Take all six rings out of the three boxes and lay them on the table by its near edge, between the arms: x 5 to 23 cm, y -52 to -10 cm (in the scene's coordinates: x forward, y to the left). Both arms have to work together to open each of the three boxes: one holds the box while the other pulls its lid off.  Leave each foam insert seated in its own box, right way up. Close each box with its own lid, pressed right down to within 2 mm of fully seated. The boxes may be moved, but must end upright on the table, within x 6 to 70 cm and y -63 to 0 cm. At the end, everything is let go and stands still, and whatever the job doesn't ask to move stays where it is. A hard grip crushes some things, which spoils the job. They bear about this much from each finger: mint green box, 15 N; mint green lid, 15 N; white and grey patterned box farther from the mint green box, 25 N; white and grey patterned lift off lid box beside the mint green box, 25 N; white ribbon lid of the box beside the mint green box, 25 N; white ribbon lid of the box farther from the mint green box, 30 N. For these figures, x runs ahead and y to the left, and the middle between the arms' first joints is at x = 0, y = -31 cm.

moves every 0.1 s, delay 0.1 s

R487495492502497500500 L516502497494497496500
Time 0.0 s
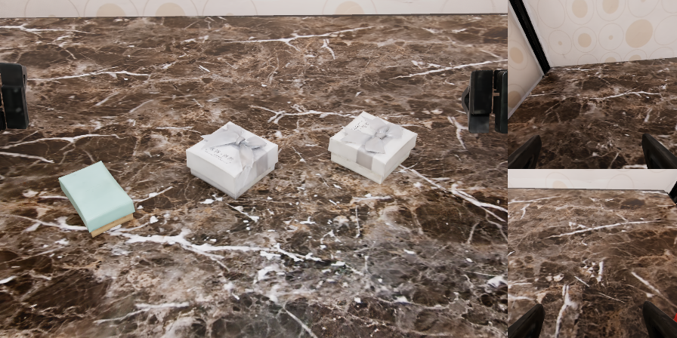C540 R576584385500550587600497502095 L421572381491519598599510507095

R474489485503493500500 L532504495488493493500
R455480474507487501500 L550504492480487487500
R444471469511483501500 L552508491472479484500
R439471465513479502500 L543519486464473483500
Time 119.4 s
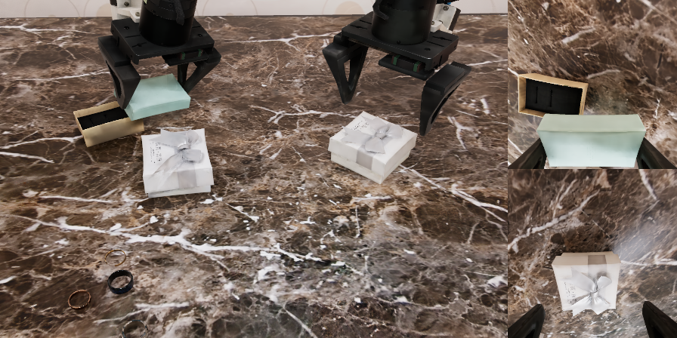C540 R537582372500600499575499434095 L467587389473595512579515560080

hold
hold
L500502499
hold
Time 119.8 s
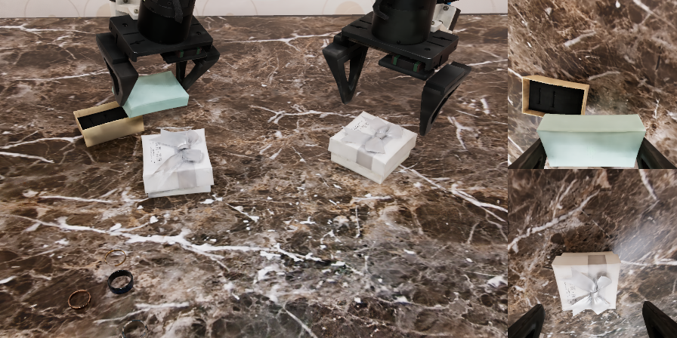C540 R537582372500600499575499434095 L467587390472595513579515559080

hold
L497494500499501501500
L495486501499502501500
L488480499499504501500
L483475499500506500500
L485481492500507500500
L489490484499508500500
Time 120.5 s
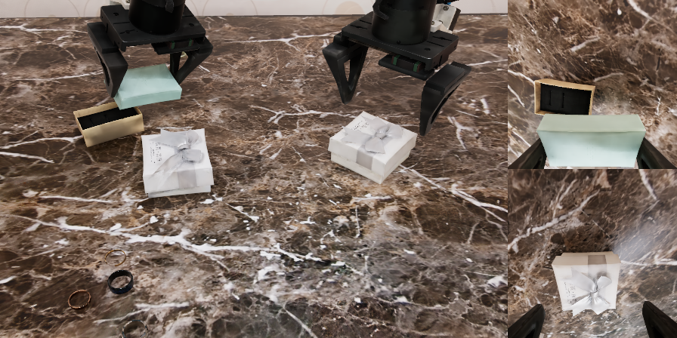C540 R537582372500600499575499434095 L464582389472595513581516556080

L497504483499508500500
L501513486499508500500
L497515497500505499500
L492513506502504499500
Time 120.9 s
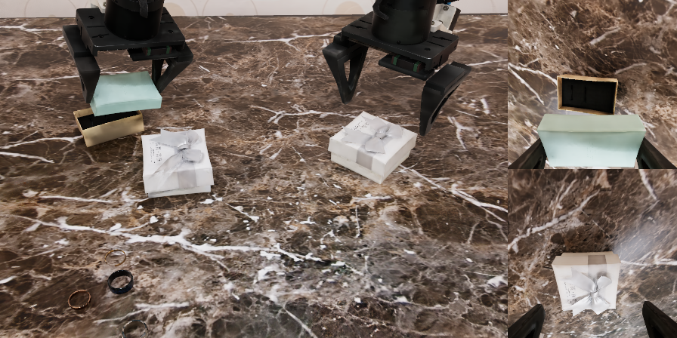C540 R537582372500600499575499434095 L460583383471595512584519550080

L490508511503502498500
L489505512503501498500
L492501510503500498500
L497499507
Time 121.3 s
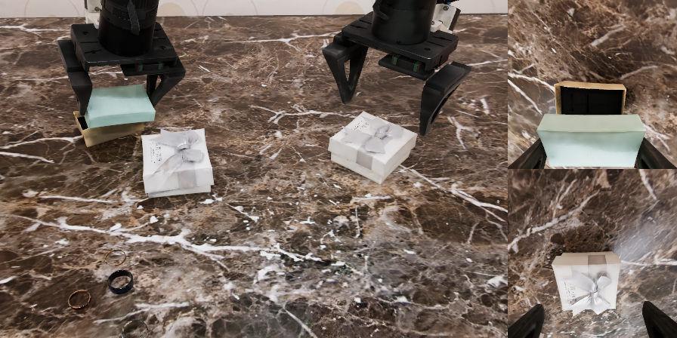C540 R537582372500600499575499434095 L456587384472595513586519548080

L501498504
L502498503
L501498502
L501498502
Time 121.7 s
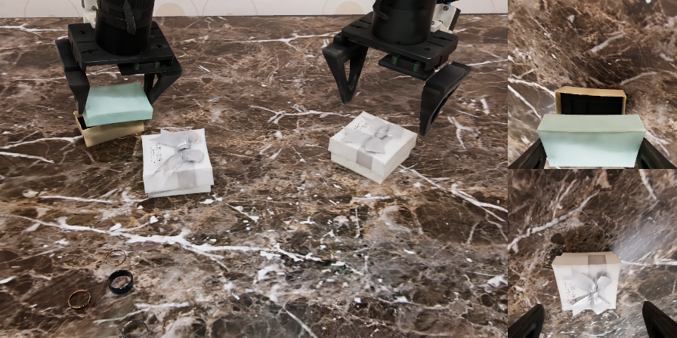C540 R537582372500600499575499434095 L456587385473595514586518548080

L501498501
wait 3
L499505500
L498510499
L495510501
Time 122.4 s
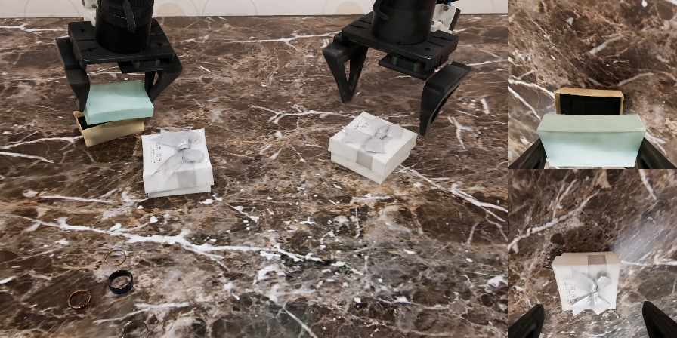C540 R537582372500600499575499434095 L457587385473595515586517548080

L492507503
L490503506
L489503505
L490505503497501496500
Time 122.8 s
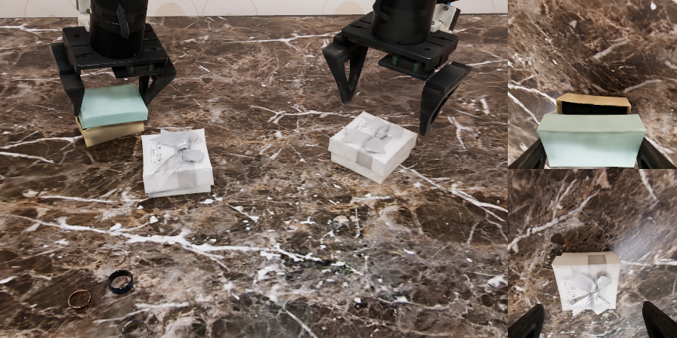C540 R537582372500600499575499434095 L454589386473595515586517549080

L492506501495501492500
L494507501494501489500
L495507500494501487500
L498507500494502487500
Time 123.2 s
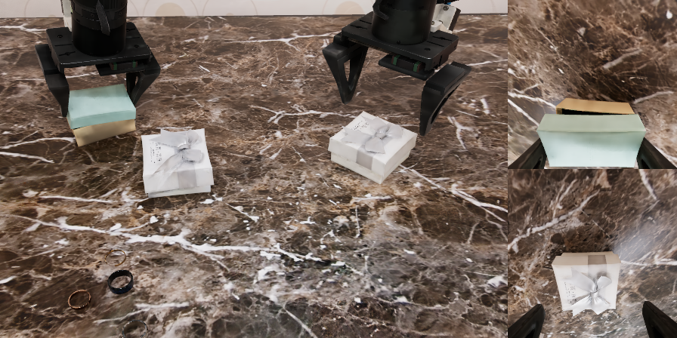C540 R537582372500600499575499434095 L449590387480597511586512549080

L500507499495502487500
L501507499495502487500
L501508499496502487500
L501508499496502487500
